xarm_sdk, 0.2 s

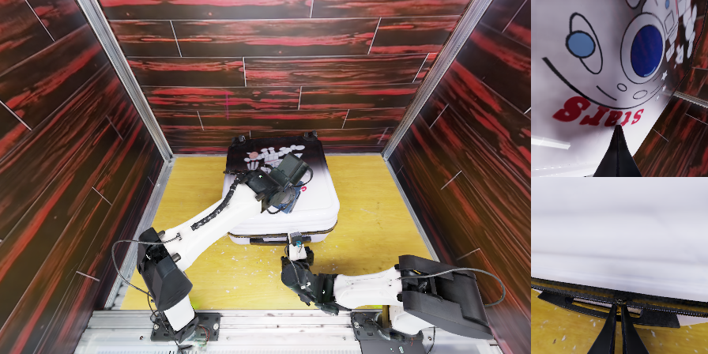R 233 -22 104, 93 19 -30, 20 -98 1, 8. L 333 -28 239, 50 -35 -79, 66 -44 61, 0. Camera -46 58 797, 63 0 -78, 0 -100 -1
right.set_servo_cartesian([232.8, -21.6, 104.0, 178.4, -72.6, 13.2])
right.set_gripper_position(72)
left.set_servo_cartesian([332.5, -28.3, 239.1, 142.4, 0.7, 55.5])
left.set_gripper_position(0)

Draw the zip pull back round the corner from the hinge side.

right.set_servo_cartesian([229.8, 35.2, 105.1, 175.0, -72.3, 19.0])
right.set_gripper_position(0)
left.set_servo_cartesian([327.8, -27.1, 229.4, 144.4, 0.1, 55.4])
